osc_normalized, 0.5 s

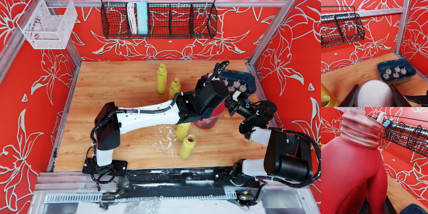R 317 -214 209, 61 79 2, 75 -58 33, 15. L 305 -134 338, 94 -29 -17, -30 -95 -4, 46. Camera -165 44 871, 51 3 -86, 8 -100 1

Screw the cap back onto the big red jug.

[0.002, -0.006, 0.204, -0.002, 0.006, 0.007, 1.00, 0.053, 0.454, 0.002, 0.028, 0.076, -0.050, 0.15]
